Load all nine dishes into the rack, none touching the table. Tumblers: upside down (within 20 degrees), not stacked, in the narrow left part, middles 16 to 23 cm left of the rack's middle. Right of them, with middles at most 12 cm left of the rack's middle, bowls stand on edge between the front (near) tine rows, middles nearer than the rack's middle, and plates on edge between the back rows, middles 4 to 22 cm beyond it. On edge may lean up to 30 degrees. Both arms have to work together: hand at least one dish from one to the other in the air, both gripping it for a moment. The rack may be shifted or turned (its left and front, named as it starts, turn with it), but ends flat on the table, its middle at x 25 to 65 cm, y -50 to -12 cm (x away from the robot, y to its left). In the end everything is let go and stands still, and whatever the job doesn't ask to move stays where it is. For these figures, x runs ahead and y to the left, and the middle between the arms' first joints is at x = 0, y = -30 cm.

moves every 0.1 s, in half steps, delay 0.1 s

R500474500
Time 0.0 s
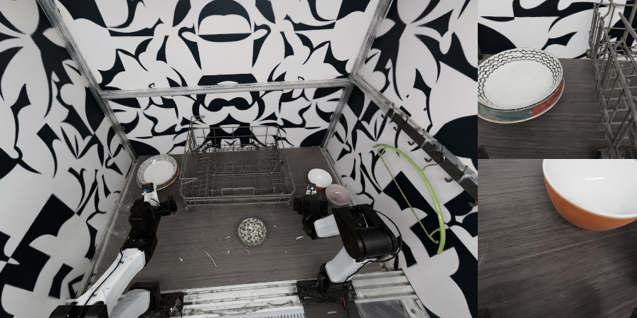C546 R584703379531550581595482475087 L421669364489526596599497512087

R500446500
R500418502
R499402508
R486420469485492491500
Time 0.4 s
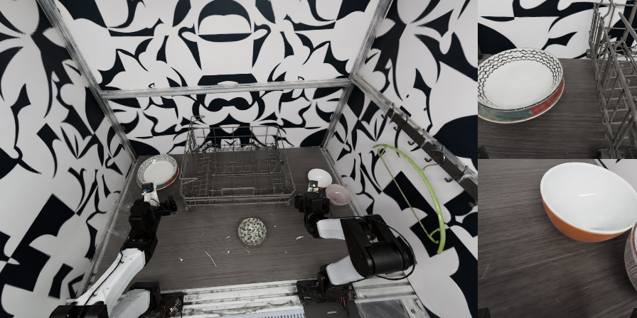C546 R584692380531547583595483474087 L421669364489526596599497512087

R473446428467482480500
R456476371446466462495
R453498335433456447495
R462516315430446435481
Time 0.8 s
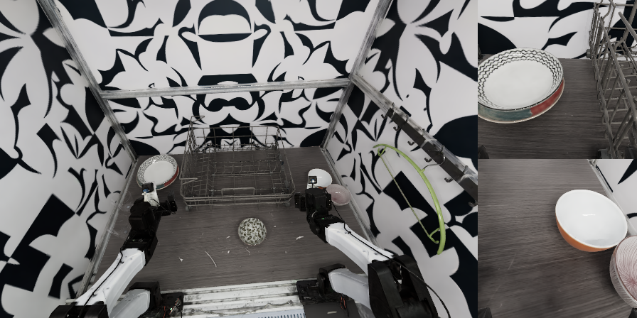C546 R576681367522554581596471493083 L421669364489526596599497512087

R476524312429442427484
R475516336439434424471
R463502363449428422479
R434480401459424429475
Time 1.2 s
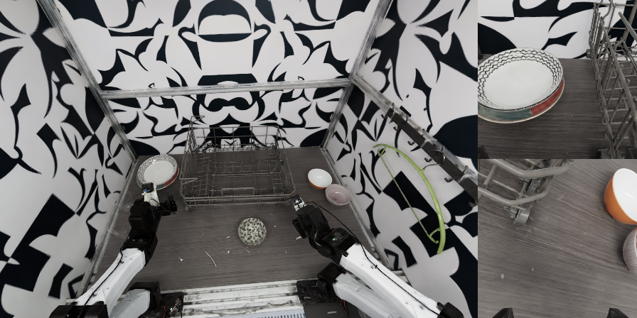C546 R563681343509568573576448539046 L421669364489526596599497512087

R411464426462422435485
R392454443460426439491
R379454446458428441500
R372468437450430443500
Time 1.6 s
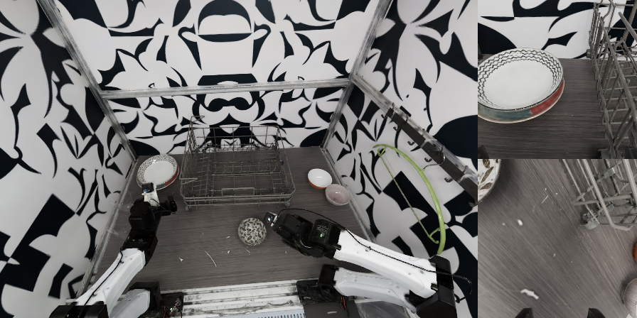C546 R542675333502580560533443575031 L421669364489526596599497512087

R369482425442432442500
R377504416438438442500
R386520410436442442500
R446552436451458455500
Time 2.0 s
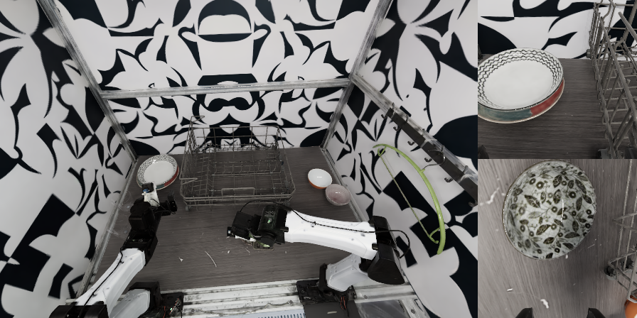C546 R514675324507592538492463592031 L421669364489526596599497512087

R498570466466474468500
R535548482481488479500
R526522494489494487500
R512502497494496494500
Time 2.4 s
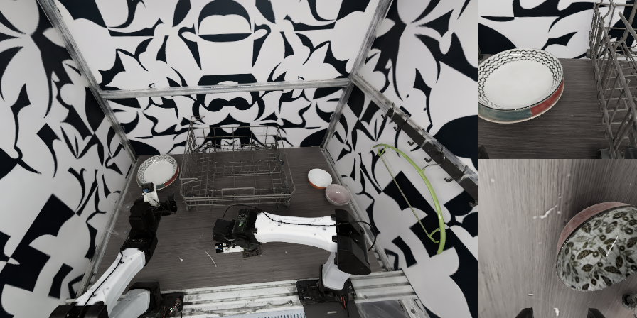C546 R512684320515595527479477595031 L421669364489526596599497512087

R512500497496498494500
R514500497496498494500
R516500495496498494500
R516500495496500494500
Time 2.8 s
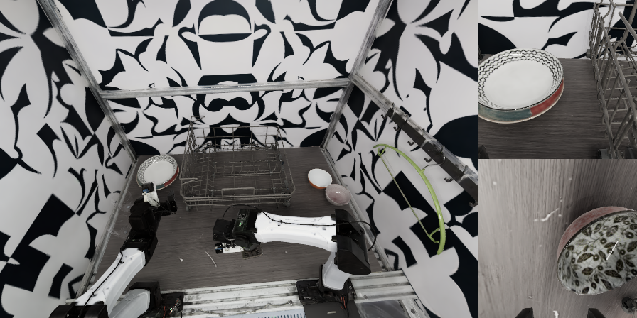C546 R512684320514595526478477595031 L421669364489526596599497512087

R516498497496500494500
R514498497498500494500
R510498499
R504498498
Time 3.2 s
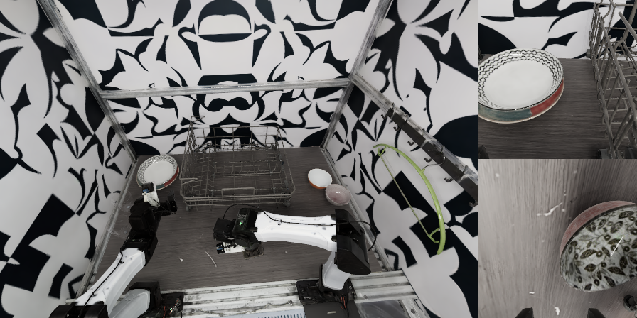C546 R514684319517595525477479595031 L421669364489526596599497512087

hold
hold
hold
hold
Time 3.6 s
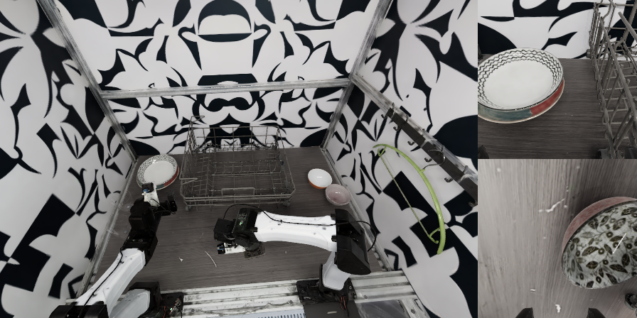C546 R514684319517595525477479595031 L421669364489526596599497512087

R503522512
R509546523
R510566529
R502568530
R488560527503498508500
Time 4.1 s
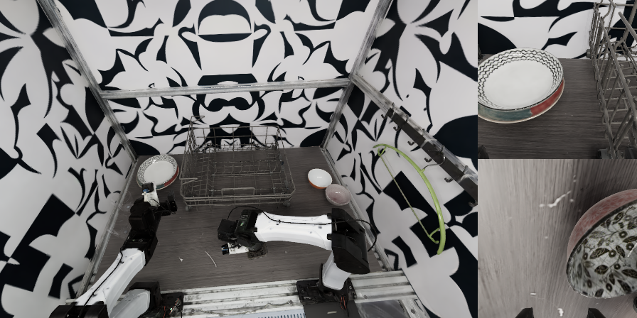C546 R519692321521595523477482596031 L421669364489526596599497512087

R480556527505498510500
R480556525503498508500
R484558525504498506500
R485542519504498504500
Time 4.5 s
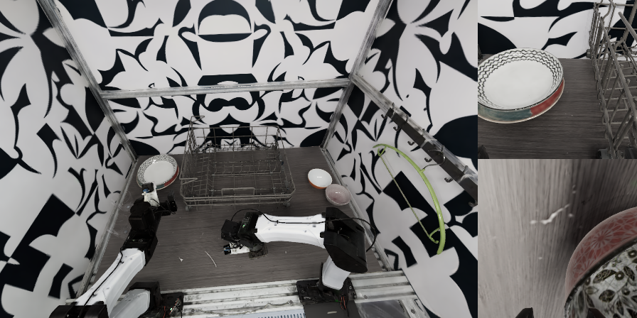C546 R519700324519595524477481596031 L421669364489526596599497512087

R485526515504498504500
R485512511504498504500
R489508509
R493508508502500502470
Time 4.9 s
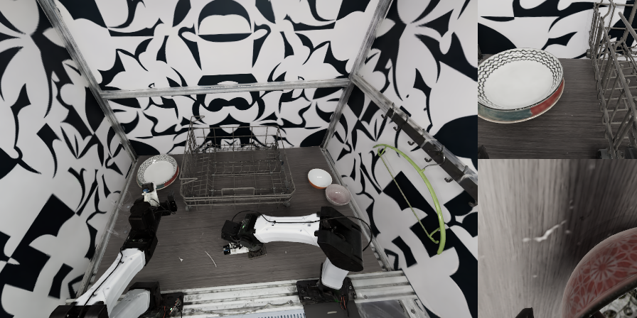C546 R517702325517595524477480595031 L421669364489526596599497512087

R495508508502500502470
R496508506502500500489
R500510500
R498510500
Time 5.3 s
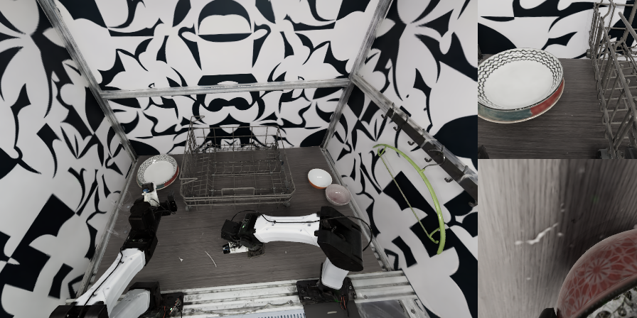C546 R517702326517595526477478595005 L421669364489526596599497512087

R498508498
R500508498
R500508498
R500508498
R500508498
R500508498
R500508498
R500508498
R500508498
R500508498
R500508498
R500508498
R500508498
R500508498
R500508498
R500508498
R500480498
R500454498
R498408498498502504497
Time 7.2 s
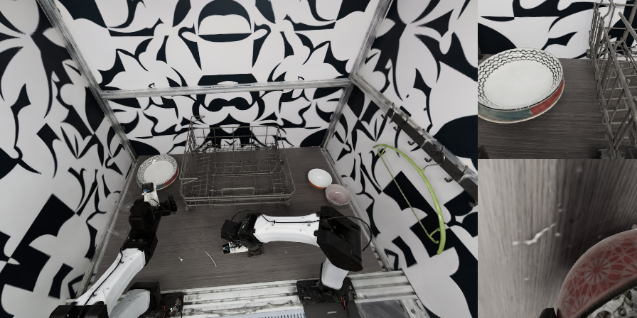C546 R517702326517595526477479595005 L421669364489526596599497512087

R494364496497504508497
R483320491496512532497
R479294483492522554497
R482282475485534573497
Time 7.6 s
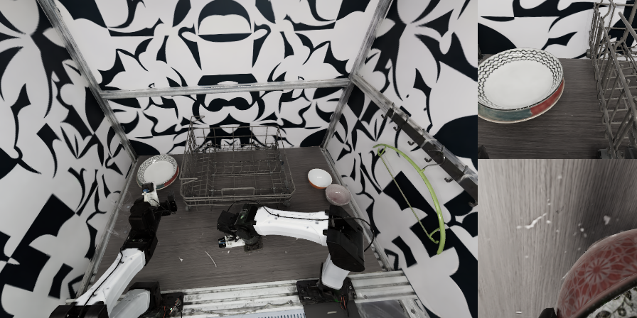C546 R512684326507597521482480596005 L421669364489526596599497512087

R482284473478542583497
R473306482470548586497
R462322491464550588497
R447338517458552587497
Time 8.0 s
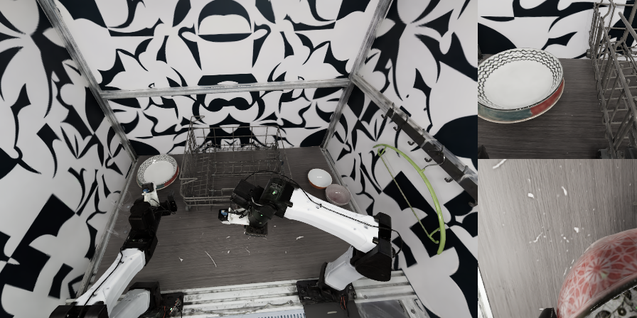C546 R508656326473596513512490599005 L421669364489526596599497512087

R433342536456552591497
R423350571454552593497
R411362600454550595497
R409378632454544593497
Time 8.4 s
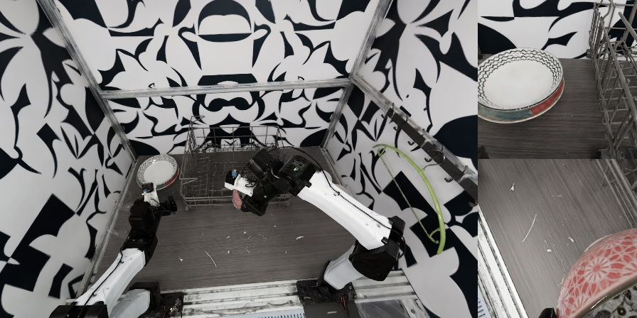C546 R501641338444582505542523588005 L421669364489526596599497512087

R412384648458538593497
R419392659466528592497
R425396661472520590497
R426422655478508585497
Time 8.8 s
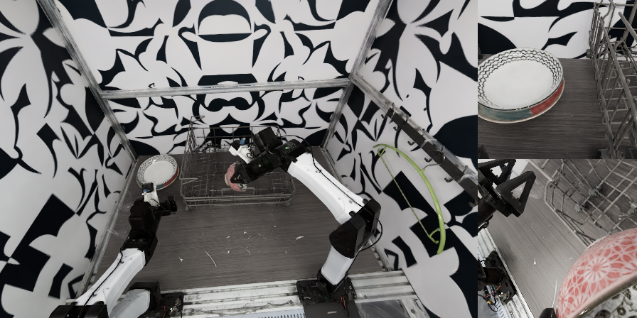C546 R492640366421561504550560563005 L421669364489526596599497512087

R422442649482500583497
R416472621489490575497
R409490596495482570497
R416490557504478558497
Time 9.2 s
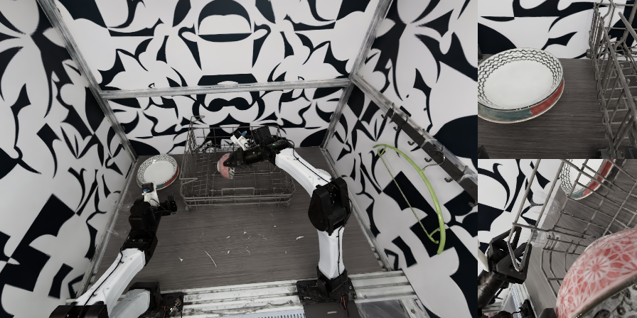C546 R482652391408538501535582545005 L421669364489526596599497512087

R426488529509478549497
R452452505516480537497
R465418490522484532497
R477402484526486526497
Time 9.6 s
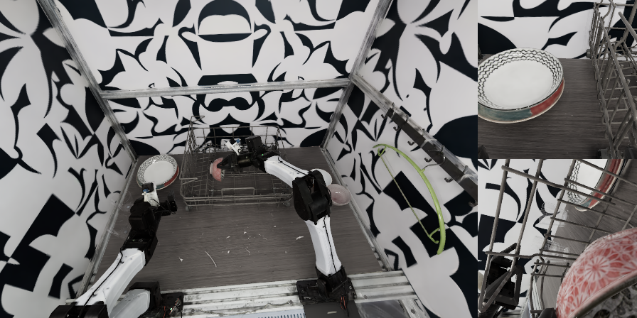C546 R475663396404527495523589539004 L421669364489526596599497512087

R483404487527488522497
R487414485525490520497
R487416485523490518497
R487420487521492515497
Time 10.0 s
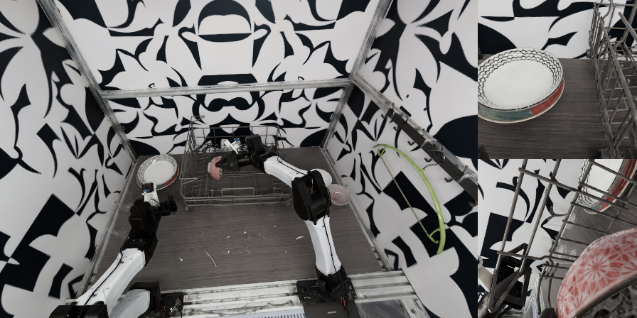C546 R474660396403523494518589543004 L421669364489526596599497512087

R491430489519494513497
R496442494515498511497
R502458496512500507497
R504474498506502502497
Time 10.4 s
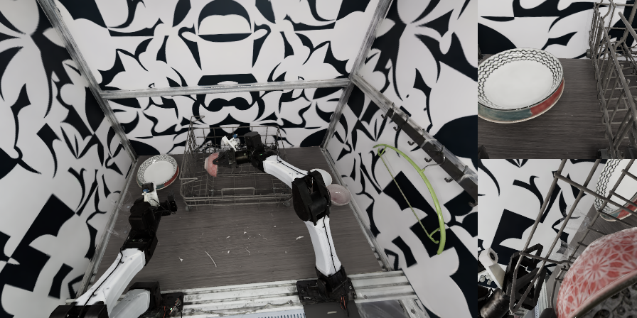C546 R472652394402518492511586550004 L421669364489526596599497512087

R504492500
R502504504
R502512504
R502512504
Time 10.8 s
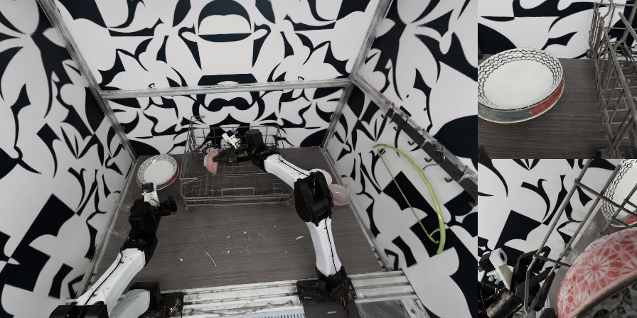C546 R473650394402517492510585551004 L421669364489526596599497512087

R502512504
R502512504
R502512504
R502510504
R502508504
R500508504
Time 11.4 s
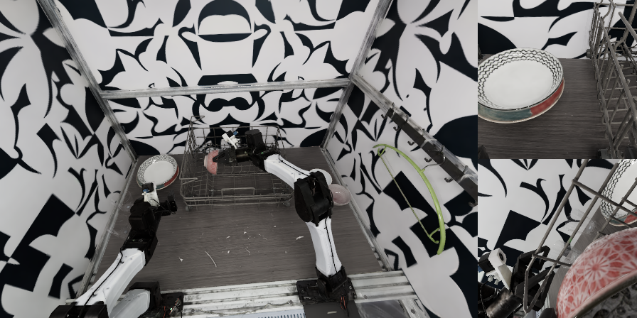C546 R473650394402517493511586550004 L421669364489526596599497512087

R500506502
R500506502
R500504502
R500504502
R498504500
R498504500
R498504500
R500504502
R500504502
R500504502
hold
R508520505500498502497 L489502489492490495500
R516534505500496504497 L477504478485480491500
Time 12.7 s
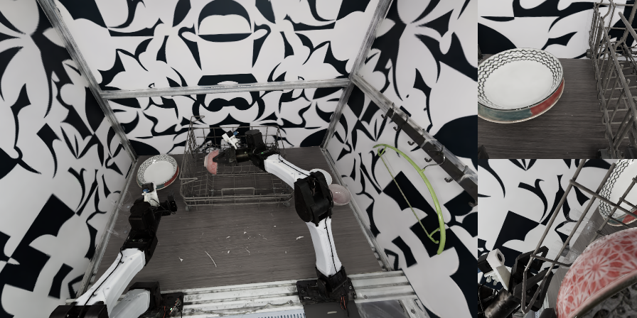C546 R473651394402518493512586550004 L421669364489527596599497512087

R514554503 L459502459471462482500
R514570503 L448496444462448475500
R508576501 L442494432454436467500
R502576498 L443506418445426460500
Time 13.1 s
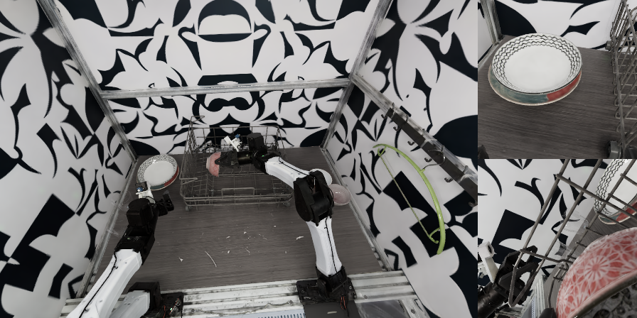C546 R475658395402517493511586551004 L414664358472542586593488536087

R500576496 L451512421441420456500
R500574498 L459512425441416454500
R500566496 L470510440445412454500
R500560496 L479506451449408457500
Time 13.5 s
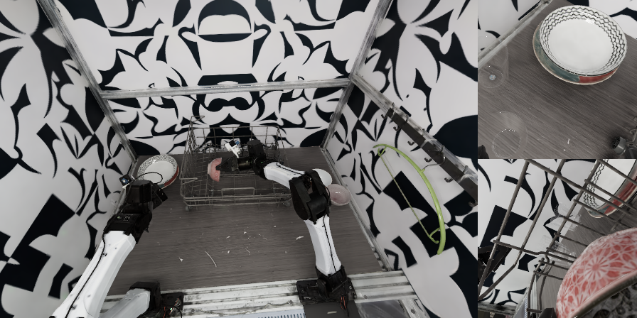C546 R475667395402517493511586550004 L411660354460566564573481566086

R502552494 L487508461450406461500
R502550494 L488512465450404467500
R502552496 L484544463448414470500
R502556496 L479568460446424472500
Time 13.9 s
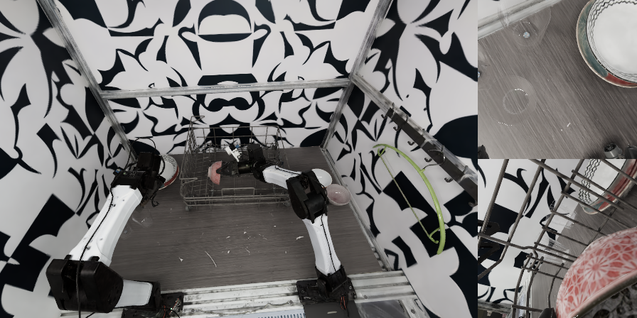C546 R475671395402516493510585551004 L411659359456584531536485592086

R502556496 L471584454457448481500
R504556496 L469582458471468488500
R504546496 L482550463484486495500
R504534494 L494528474490494497500
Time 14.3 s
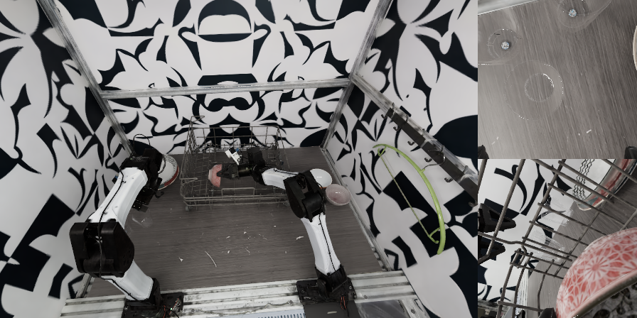C546 R474677395402516492510585551004 L406672356459591508515499599086

R504526494 L499508484494496500500
R504522494 L499504484494496500500
R504524494 L499504480492496499500
R504524494 L499504480492498499500
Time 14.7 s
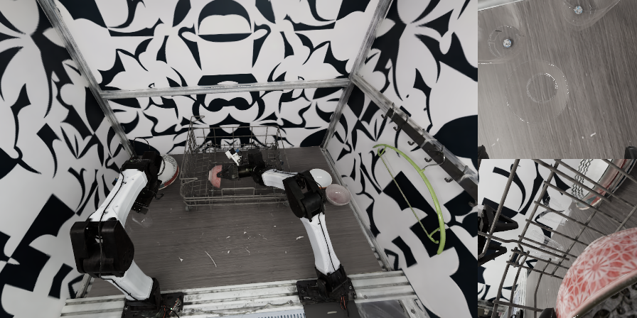C546 R475677394402516492510585552004 L406672357459591508514497599086

R502522496 L499504480492498499500
R502516496 L499504482492498499500
R502508498 L499502484494498500500
L499500490
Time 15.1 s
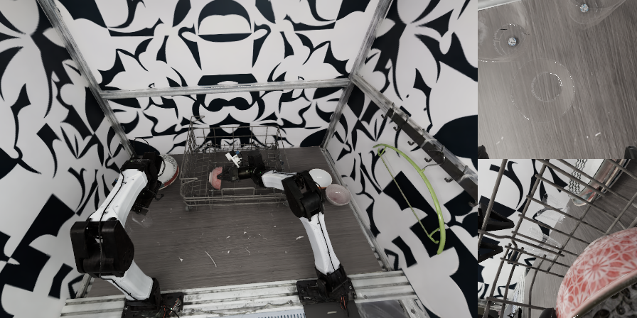C546 R475680394402516492510585551004 L406673355459591505514500599086

L498500494
hold
hold
hold
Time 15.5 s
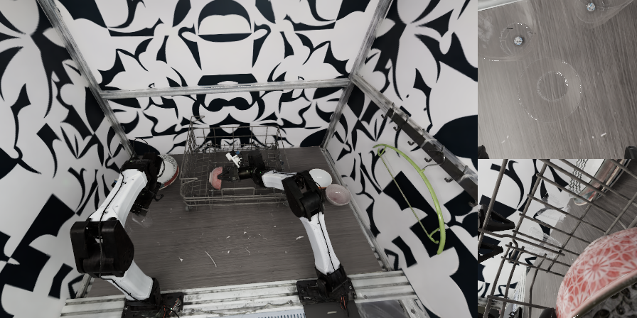C546 R475680394402516491509586551004 L406673354459591504513501599086

hold
R500500500500500500527 L502526498
R500500500500500500527 L504554496
R500502500498500498519 L506584494
R500506500 L508594505508502501500
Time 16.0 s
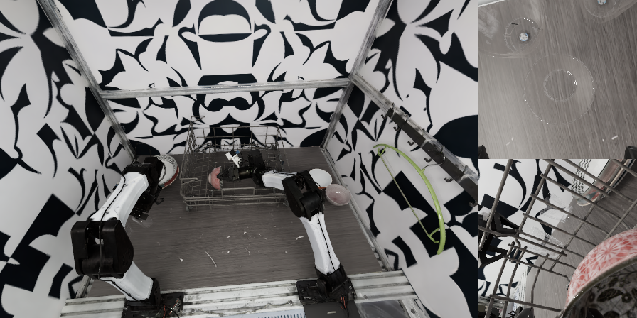C546 R475679394402515491508585552030 L406681350460591500513506599086

R524504502 L501592514512502501500
R550500501 L492582524516500501500
R560470502511510491500 L474558534516500501500
R562432502525516486500 L461542538514502501500
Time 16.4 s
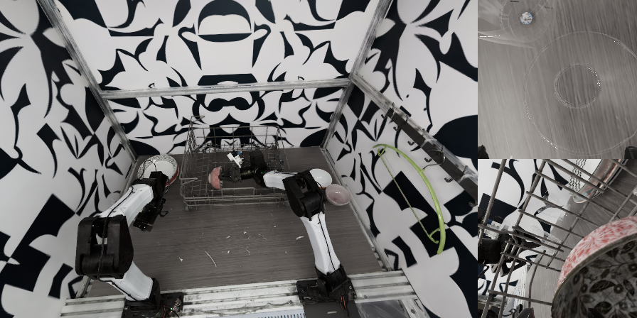C546 R480682395402517492511586549030 L406695348460591500512505599086

R531376488552522471500 L449530537510504501500
R508346476573528461500 L450530531506506500500
R493362449582526447500 L452530527502508500500
R490392433582524437500 L452530525500510500500
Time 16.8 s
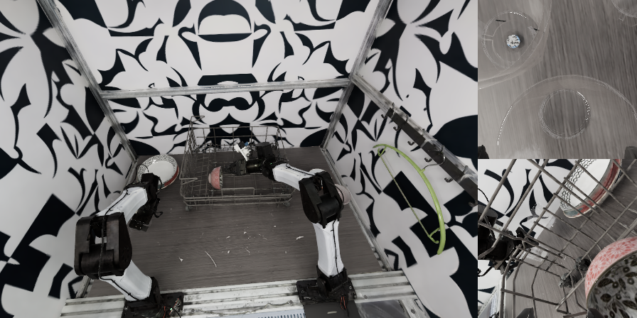C546 R484659392405528509526566571030 L397698351459591504509500600086

R497428422581520429506 L469526520498510502500
R509448420579520423506 L485520517498510502500
R522452413581518421505 L497514516498510500500
R530446408585516423500 L499512512498508500500
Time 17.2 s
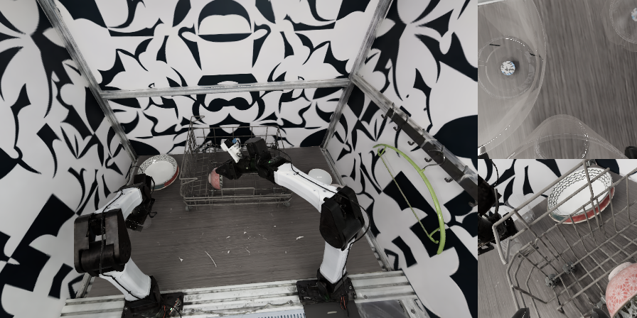C546 R479647376417548528543522588036 L393699352459591504510500600086

R542444409589514426500 L501512510498506500468
R554448415591514426500 L501510510498504500468
R569474430587516422500 L500506506500502500482
R582498443584518419500 L502506506500502500486
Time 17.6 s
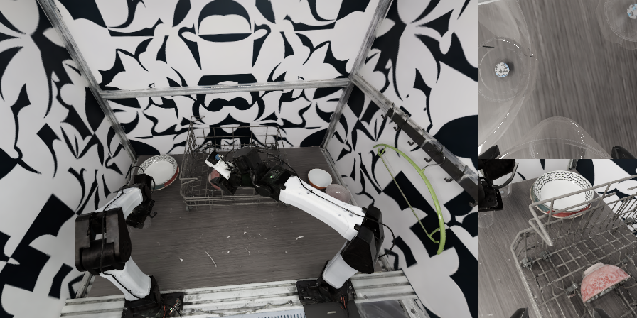C546 R479636357431552550540469587037 L393700352459591504512501599069

R591528464580522413500 L502506504500500500486
R598542474580524413500 L502506502500500500486
R599558491574524413500 L502504502
R596566502572524415500 L502506502
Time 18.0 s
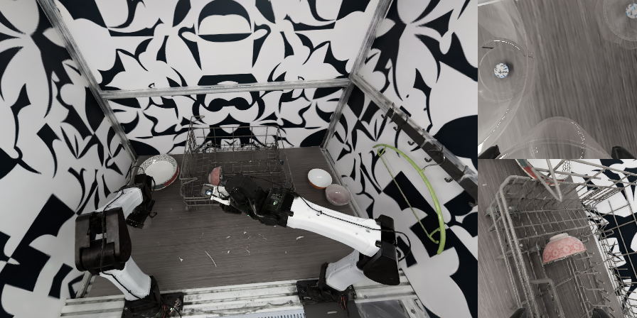C546 R489645348454554571519428567037 L393700352459591504513501599069

R583554514561524430500 L502506502
R571542515552522445500 L502506502
R549506515538518470500 L502504502
R531484512527514488500 L502504502
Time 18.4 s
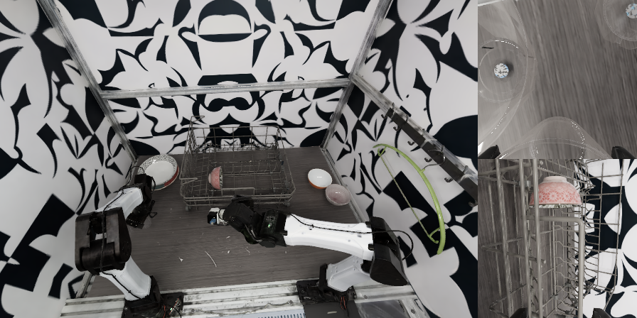C546 R499658349476548584494413548037 L393700352459591504513501599069

R519470509518510497500 L502504502
R514474503512508501500 L502504502
R514480501510506501500 L502504502
R514482499508506501500 L502504502
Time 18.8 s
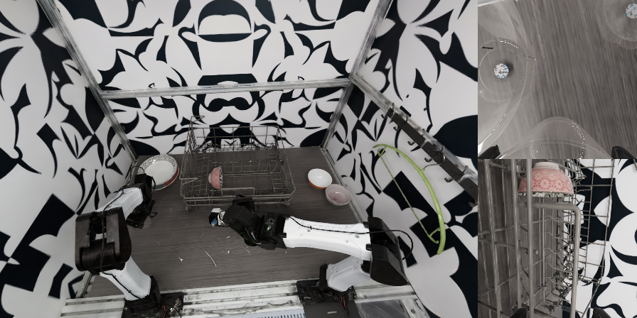C546 R500657350478544587494410544037 L393700352459591504513501599069

R512484499506506500500 L502504502
R510490499 L502504502
R506496500 L502504502
R504500500 L502504502
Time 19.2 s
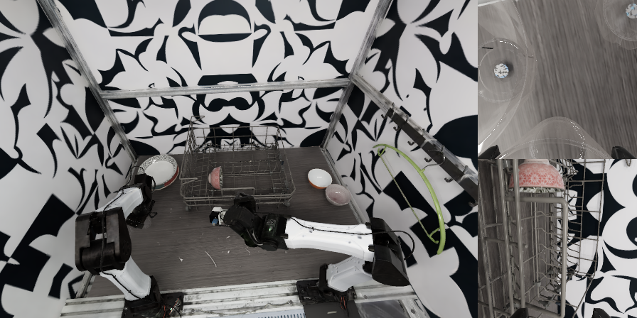C546 R501654350480541589495409541037 L393700352459591504513501599069

L502504502
L502504502
L502504502
L502504502
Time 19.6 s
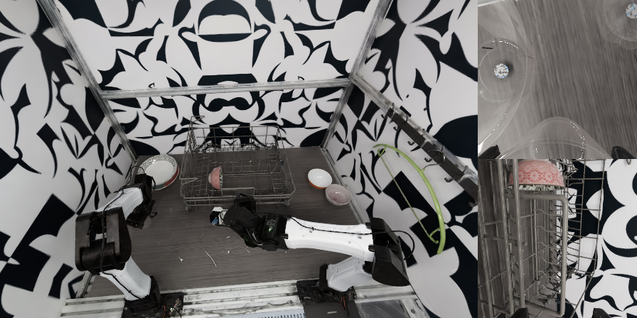C546 R501655350481541589495409541037 L393700352459591504513501599069

L502504502
L502504502
L502504502
R492502524 L502504502
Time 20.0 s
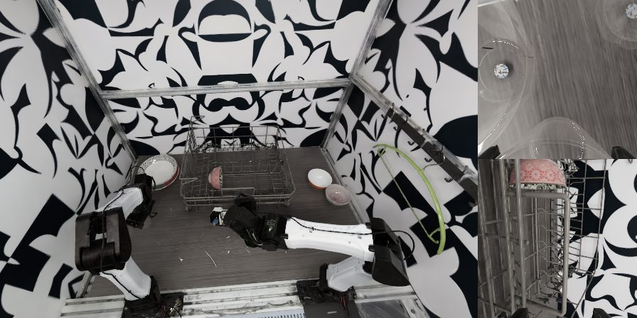C546 R501655350481542589495409542037 L393700352459591504513501599069

R489506547 L502506502
R481510569 L502504502
R473516580 L502504502
R465520570500492500500 L502504502
R462518560502490502500 L502504502
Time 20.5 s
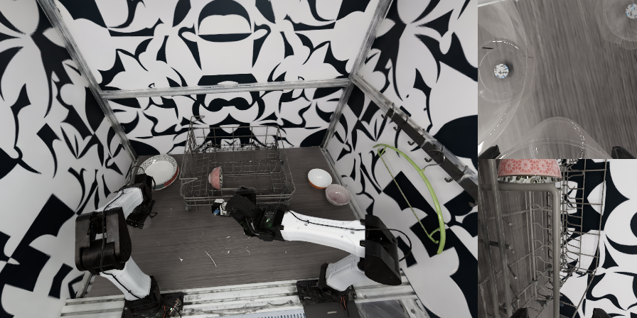C546 R502657361484543589496410542037 L393700352459591504513501599069

R465514550502490502500 L502504502
R465514548502492502500 L502504502
R472510534502492502500 L502504502
R476504522502494502500 L502504502
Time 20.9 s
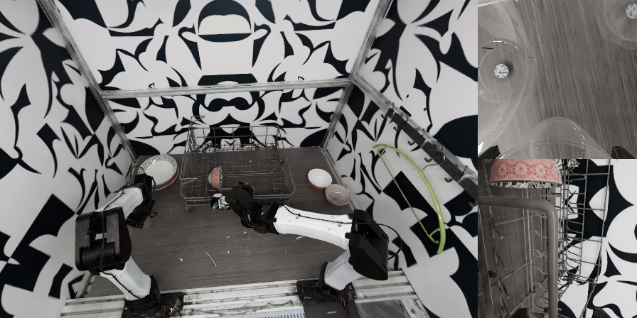C546 R499660367482543589495410542037 L393700352459591504513501599069

R481500513502494502500 L502504502
R483502511 L502504502
R485504511500496500463 L502504502
R485504509500496500463 L502504502
